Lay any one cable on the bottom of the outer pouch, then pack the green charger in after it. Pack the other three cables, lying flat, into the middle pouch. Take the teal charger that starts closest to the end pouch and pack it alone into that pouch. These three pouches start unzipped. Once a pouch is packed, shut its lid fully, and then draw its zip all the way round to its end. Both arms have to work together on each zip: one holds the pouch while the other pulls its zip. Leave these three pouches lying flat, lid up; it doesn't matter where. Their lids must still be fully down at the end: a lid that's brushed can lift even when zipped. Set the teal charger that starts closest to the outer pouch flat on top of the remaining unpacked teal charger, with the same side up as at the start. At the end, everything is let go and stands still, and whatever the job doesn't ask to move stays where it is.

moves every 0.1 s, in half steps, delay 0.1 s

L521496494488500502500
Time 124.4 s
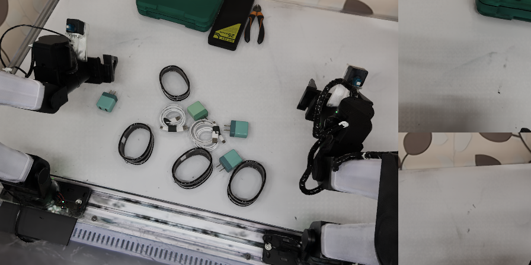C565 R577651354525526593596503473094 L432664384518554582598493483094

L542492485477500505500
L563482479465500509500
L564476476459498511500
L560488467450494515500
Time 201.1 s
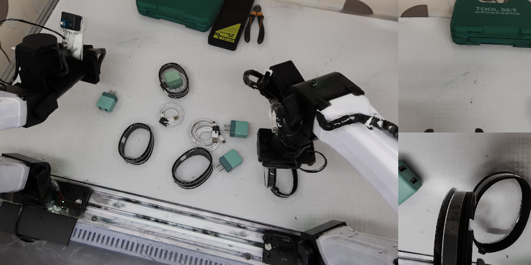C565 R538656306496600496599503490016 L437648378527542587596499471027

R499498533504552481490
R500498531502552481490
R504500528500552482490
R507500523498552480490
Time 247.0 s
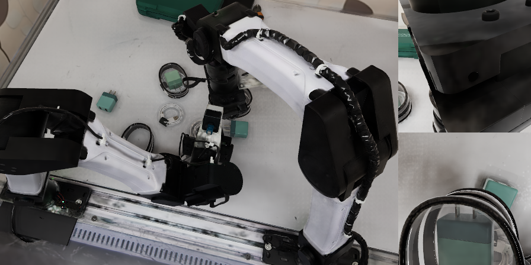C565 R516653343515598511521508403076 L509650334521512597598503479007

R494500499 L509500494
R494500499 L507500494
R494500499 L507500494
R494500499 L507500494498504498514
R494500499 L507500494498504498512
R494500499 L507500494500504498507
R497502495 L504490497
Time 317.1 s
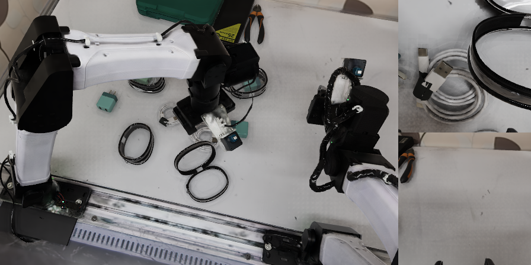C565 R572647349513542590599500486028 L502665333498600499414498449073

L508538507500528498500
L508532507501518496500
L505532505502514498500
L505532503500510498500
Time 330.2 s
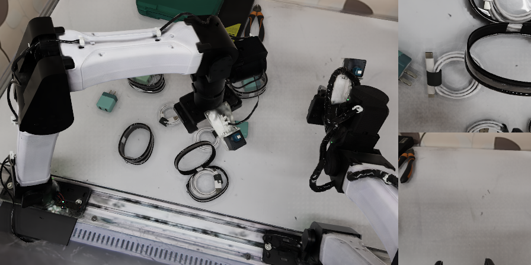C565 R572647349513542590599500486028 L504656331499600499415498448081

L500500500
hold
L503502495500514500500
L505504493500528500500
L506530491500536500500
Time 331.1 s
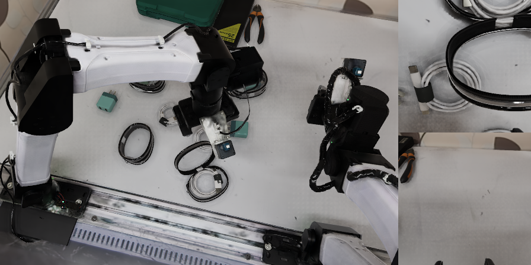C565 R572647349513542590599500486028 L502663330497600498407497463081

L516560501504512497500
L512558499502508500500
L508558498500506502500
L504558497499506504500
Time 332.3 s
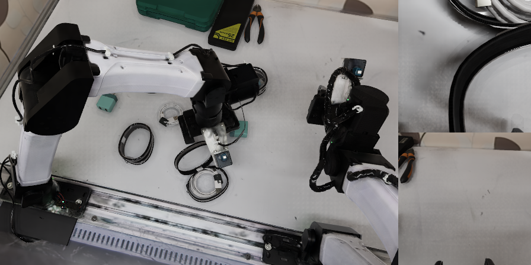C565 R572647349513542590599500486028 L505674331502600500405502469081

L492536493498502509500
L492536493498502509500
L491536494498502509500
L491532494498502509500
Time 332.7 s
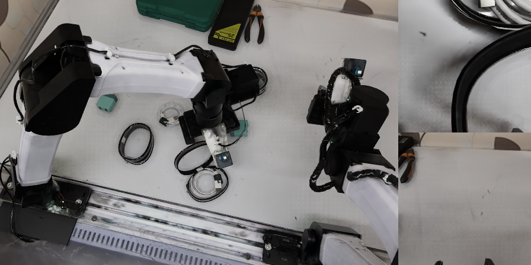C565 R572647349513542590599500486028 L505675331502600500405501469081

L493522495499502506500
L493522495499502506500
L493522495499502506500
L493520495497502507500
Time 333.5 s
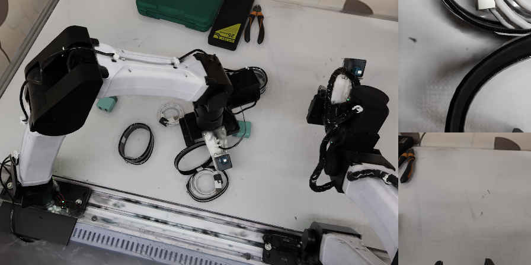C565 R572647349513542590599500486028 L505677331500600500405500470081

L493512497
L493510497
L493512497
L493512497
L493512497
L493512497
L493512497
L493512497
L493494497
L494476499
L490446510
L486418521
L482392541
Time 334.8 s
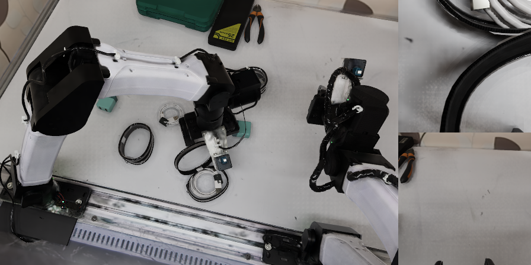C565 R572647349513542590599500486028 L504675330497600499404497471081

L481376557
L479400547
L479426527
L482450504
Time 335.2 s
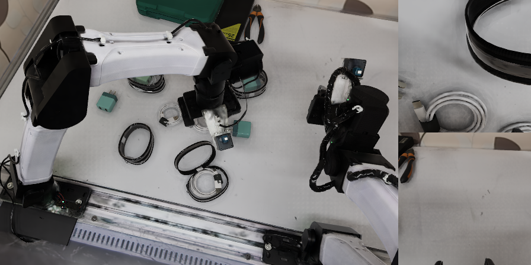C565 R572647349513542590599500486028 L503665338497600499405497469081

L489456498
L496456501503500493500
L498456502503500493500
L501456504502500491500
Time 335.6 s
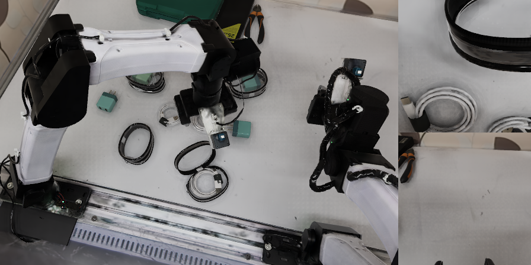C565 R572647349513542590599500486028 L502665338495600498405494470081

L503460505502500491500
L505472503503500493500
L504488501
hold
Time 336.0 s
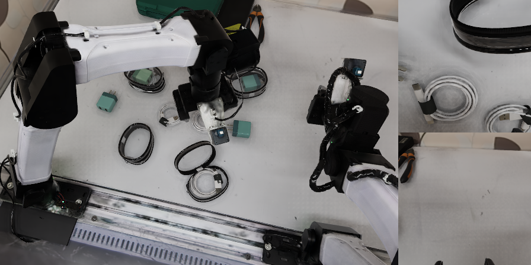C565 R572647349513542590599500486028 L502659338499600500404499471081

L500506500
L502506500
L502506500
L502506500
L500506500
L500506500
L500506502
L500506502
L500506500
L502524510500486500500
L504542518500474500500
L505564525500464500500
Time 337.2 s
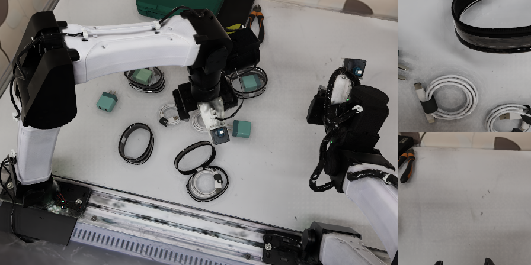C565 R572647349513542590599500486028 L503659338500600500405500468081

L501578526498460502500
L503574524498464502500
L504560518500472500500
L505548513502480498500
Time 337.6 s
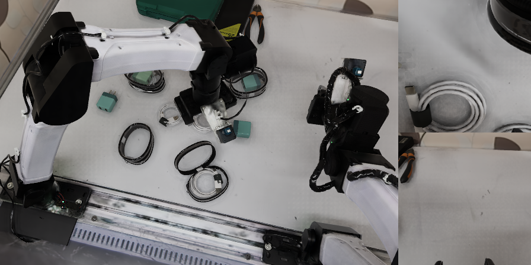C565 R572647349513542590599500486028 L503669342498600499412498453081

L502542508500486500500
L502540508500488500500
L499536506500490502500
L497534505500492502500
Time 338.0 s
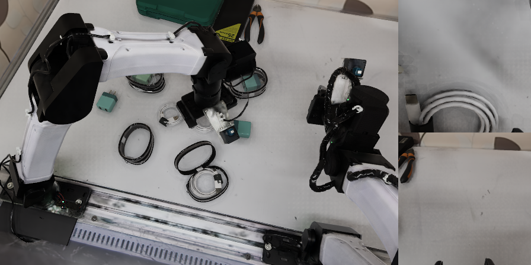C565 R572647349513542590599500486028 L504673342499600500414499449081

L495534503498494502500
L495536503498494502500
L493534504498494502500
L493528504498494502500
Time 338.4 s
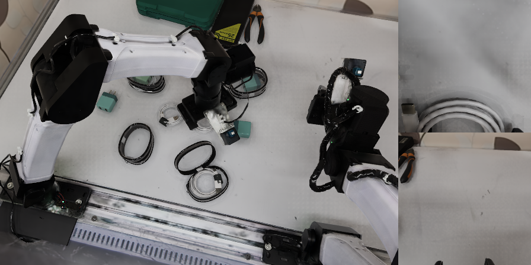C565 R572647349513542590599500486028 L504676343500600500414500448081

L494522501
L494518501
L494518501
L492518500
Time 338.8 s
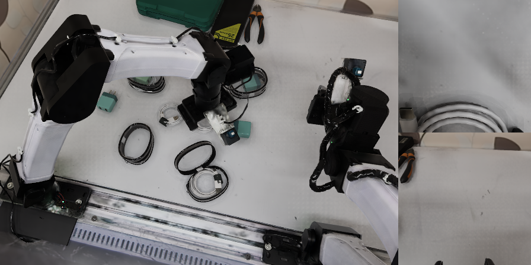C565 R572647349513542590599500486028 L504676343500600500415500448081

L492518500
L492516500
L494514499
L494514499
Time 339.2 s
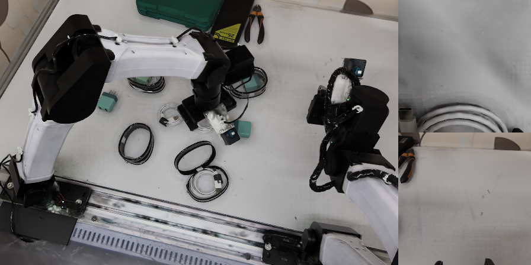C565 R572647349513542590599500486028 L504677343500600500415500447081

L494514499
L494514499
L494514499
L494514499
L494514499
L494514499
L494514499
L494514499499500504468
L494514499499500504469
L494514499498500502482
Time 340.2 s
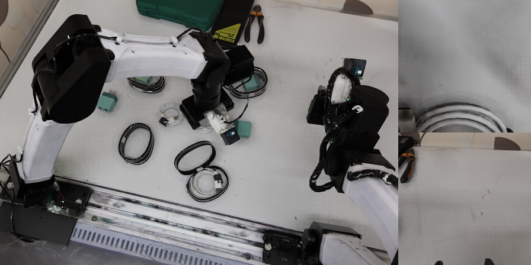C565 R572647349513542590599500486028 L504677343500600500415500447057

L494514499498500502494
L496514499498500502494
L496514499500500502494
L496492499500500502504
L496468499
L495430495
L494390493
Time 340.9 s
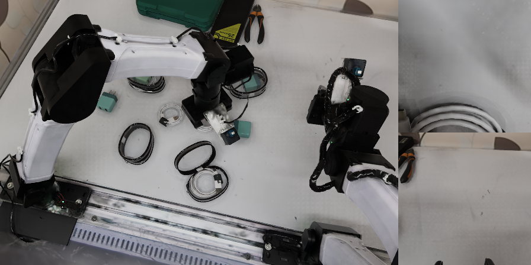C565 R572647349513542590599500486028 L503676343499600499415498447056

L499356488
L500338480
L492356451
L486378423
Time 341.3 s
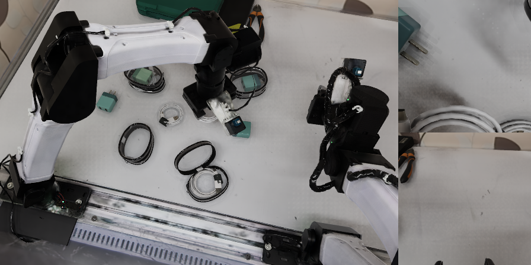C565 R572647349513542590599500486028 L505661343499600499416499445056

L482408412
L485432407
L485450409
L486458413
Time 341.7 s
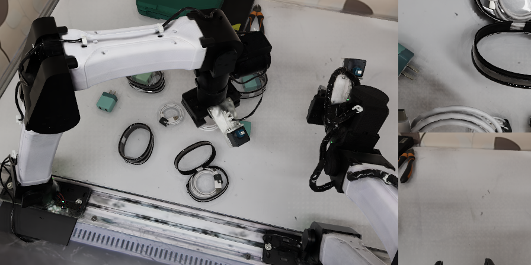C565 R572647349513542590599500486028 L504654329496600498415496447056

L491458410503496495500
L496458415503496493500
L498460423504496491500
L501460445504496489500
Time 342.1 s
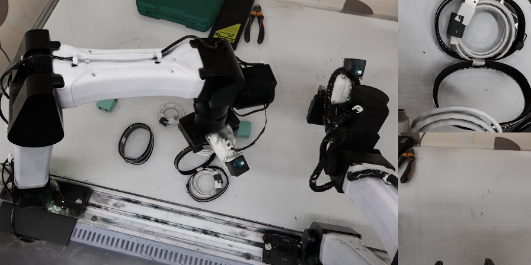C565 R572647349513542590599500486028 L503654315493600498415493448056

L502470459504496489500
L504478469503496487500
L504482471503496487500
L507480474503498487500
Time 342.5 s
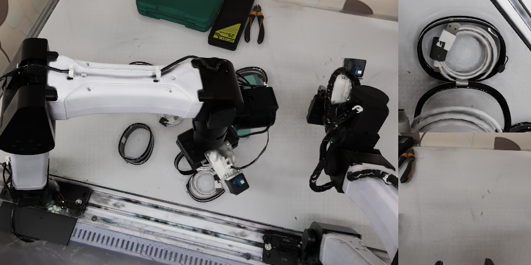C565 R572647349513542590599500486028 L501657310492600498416492446056

L511474475503500485500
L512472479503500485500
L508472482503500485500
L510470481503500485500
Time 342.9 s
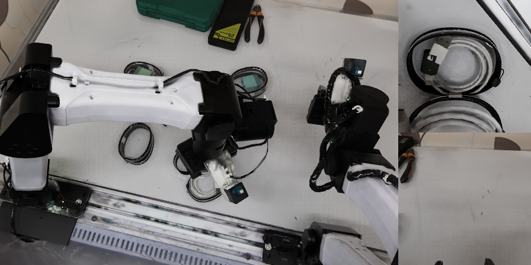C565 R572647349513542590599500486028 L502659307492600499416493446056

L510470480503502485500
L511466483503502485500
L510464488503502485500
L509460494501500487500
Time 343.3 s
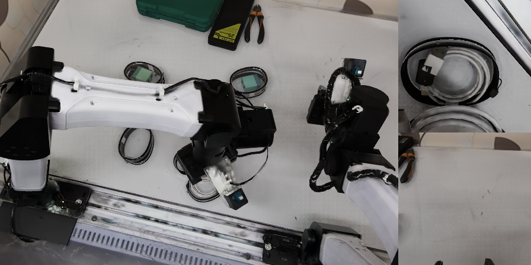C565 R572647349513542590599500486028 L502661305493600499416493446056

L507458494501500487500
L507458494501502487500
L507458494501502487500
L507462494502502489500
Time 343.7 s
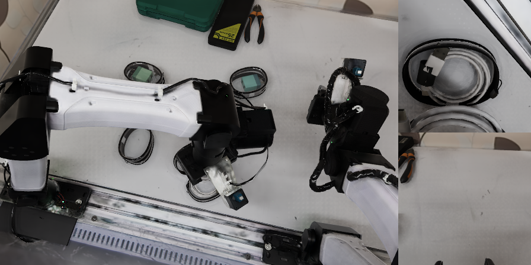C565 R572647349513542590599500486028 L502659304495600499416495446056

L505474497500502492500
L504488497
hold
hold
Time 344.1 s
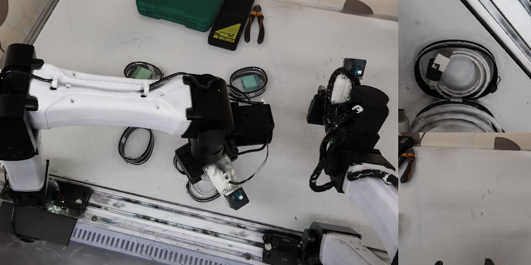C565 R572647349513542590599500486028 L503656304499600499416499446056

hold
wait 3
L504524497
L507546492
L508568490502502502500
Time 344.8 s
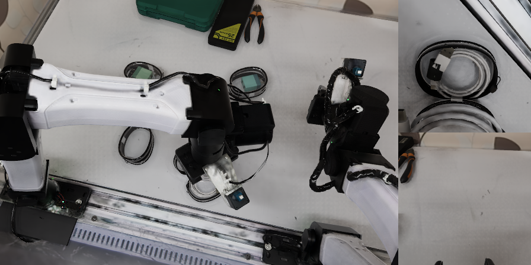C565 R572647349513542590599500486028 L503656304500600499416499446056

L506580489
L509580494
L510572498
L507564503
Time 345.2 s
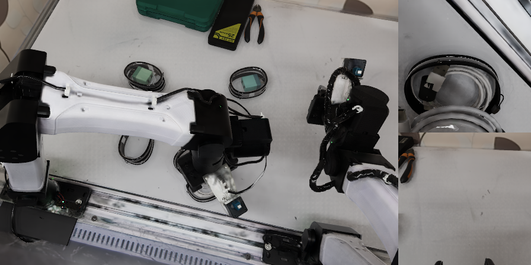C565 R572647349513542590599500486028 L504664302499600499415499448056

L505558503
L500554502
L500554502
L498548502
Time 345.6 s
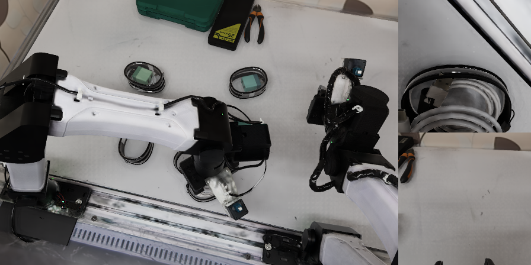C565 R572647349513542590599500486028 L505668301501600499415500447056

L496548503
L495548503
L492550502
L492546502501500506500
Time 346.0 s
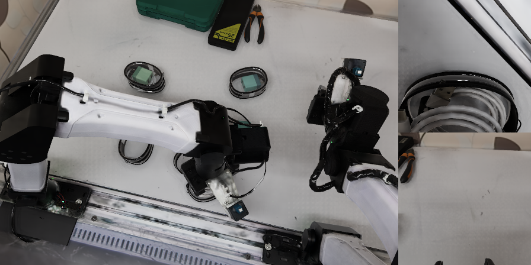C565 R572647349513542590599500486028 L505670301501600499415501447056

L493540504501500506500
L493534504501500506500
L493534504501500506500
L492534502501500506500
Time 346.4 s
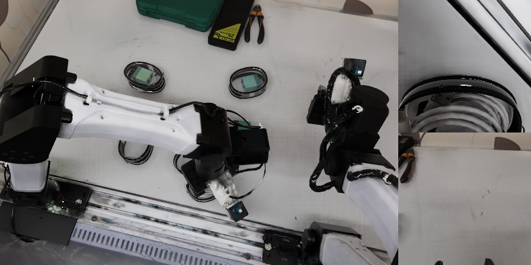C565 R572647349513542590599500486028 L505671301502600499415501447056

L490534502502500508500
L490528502502500508500
L495516503
L498504502
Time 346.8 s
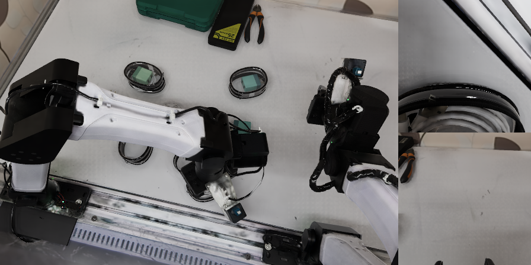C565 R572647349513542590599500486028 L504675301499600499415498447056

L498504502
L498504502
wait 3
L498502500500500500514
L498502500500500500508
hold
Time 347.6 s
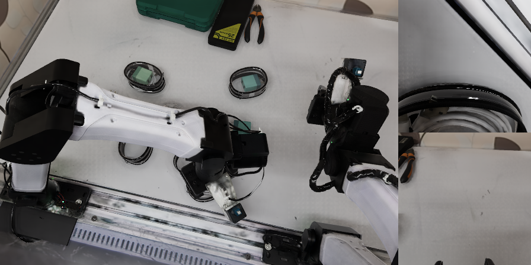C565 R572647349513542590599500486028 L505675302499600500415500448063

L493502497
L494502499
L494502499
L494502499
L494478499
L494454501
L493414504
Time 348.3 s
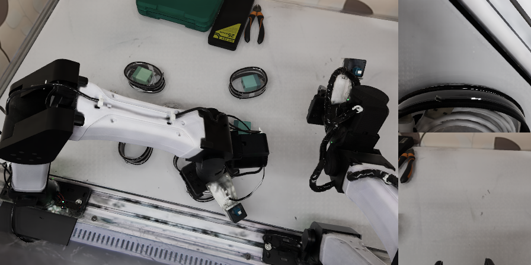C565 R572647349513542590599500486028 L505675302499600500415499448065

L496376509
L497350525499500494500
L486338542500500492500
L464372563499500494500
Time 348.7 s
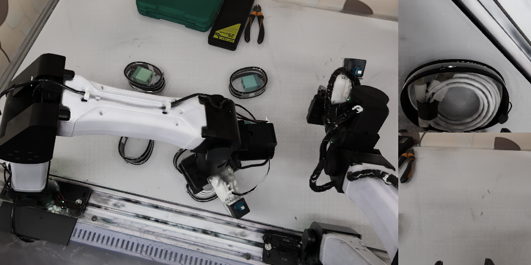C565 R572647349513542590599500486028 L504663303496600500415497447065

L452412571
L449444570
L454460571499506496518
L456464571501508494518
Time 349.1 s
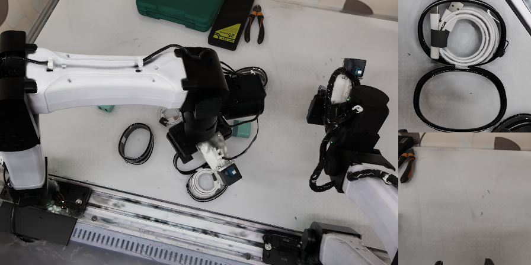C565 R572647349513542590599500486028 L497654317494600499417495444072

L460464572500508492510
L463462575502508489500
L465462577502510489500
L464464573504510489500
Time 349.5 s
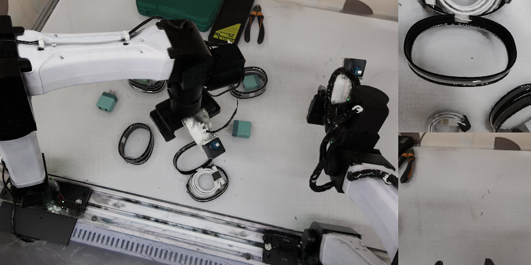C565 R572647349513542590599500486028 L491654327494600498417494444082

L465468575504510489500
L466472572504510489500
L472476571506510489500
L484476552506508489500
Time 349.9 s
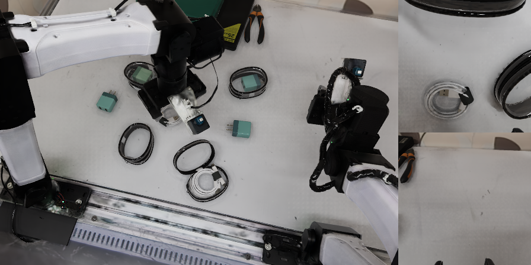C565 R572647349513542590599500486028 L483654341494600497417493444082

L493488536506508489500
L498498527506508491500
L499506525506508491500
L502502528506504491500
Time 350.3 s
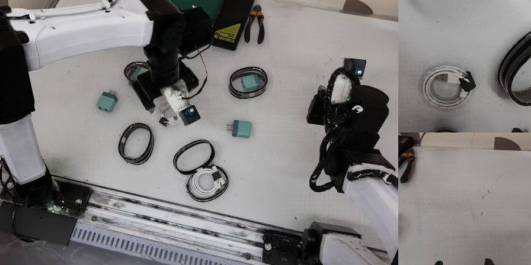C565 R572647349513542590599500486028 L480657344494600496416493446082

L506500527508504488500
L509496525508504490500
L507498523506504491500
L509496523506502491500
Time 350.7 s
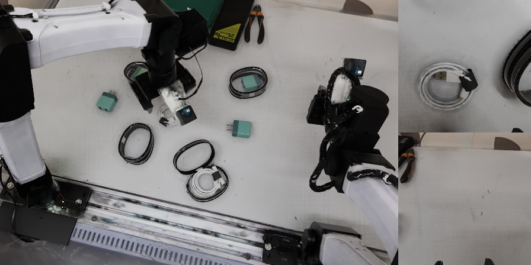C565 R572647349513542590599500486028 L479659346495600497415495447082

L507498523505502493500
L506498519505502493500
L508494517505502493500
L507492515505502493500
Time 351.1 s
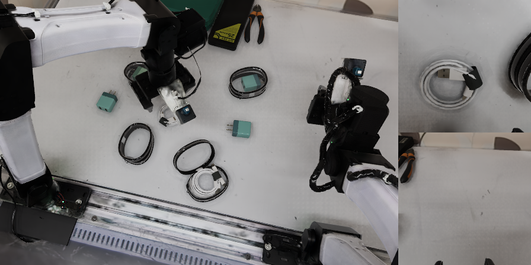C565 R572647349513542590599500486028 L479661347496600497415495447082

L509488512505502493500
L509486512505502493500
L508486511503502495500
L508484511503502495500
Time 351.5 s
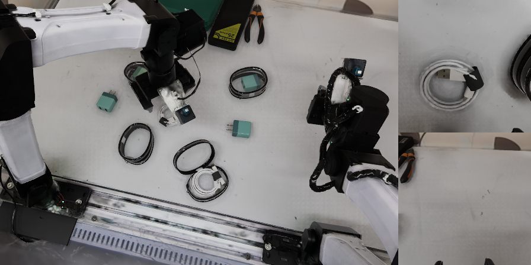C565 R572647349513542590599500486028 L479661348497600498415496447082

L508484511503502495500
L508484511503500495500
L508488507
L503492504
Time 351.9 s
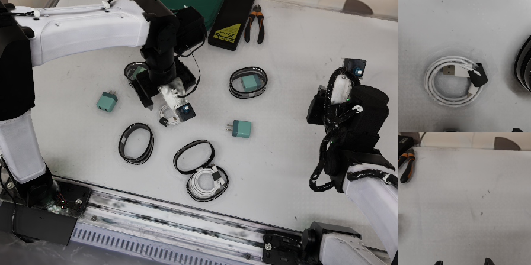C565 R572647349513542590599500486028 L480660349498600499415498448082

L500496500
L500496498
L500496498
L500496500
L500496500
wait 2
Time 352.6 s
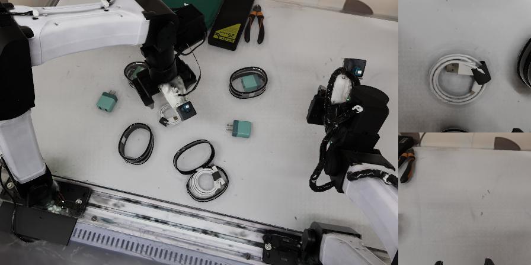C565 R572647349513542590599500486028 L480660349499600499415498448082

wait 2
L503518493
L504538491
L508558488
L508570488500498498500
L513568493
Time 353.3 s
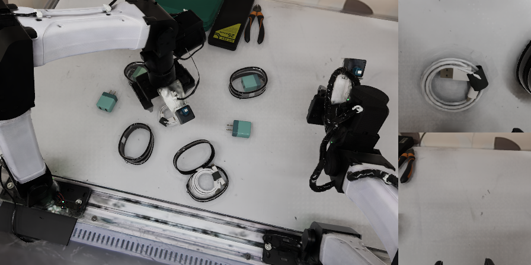C565 R572647349513542590599500486028 L479664348498600499415498447082

L515556495
L515552495
L513550493
L509550492
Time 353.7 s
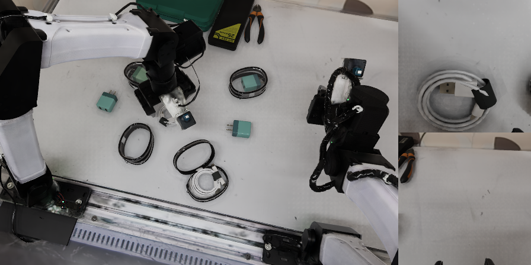C565 R572647349513542590599500486028 L480669348500600500415500447082

L506550491
L506542491
L506540491
L506540491
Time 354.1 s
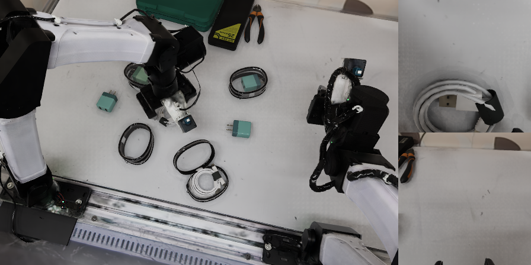C565 R572647349513542590599500486028 L480673349500600500415500447082

L504544489
L501542487
L501534487
L502528489
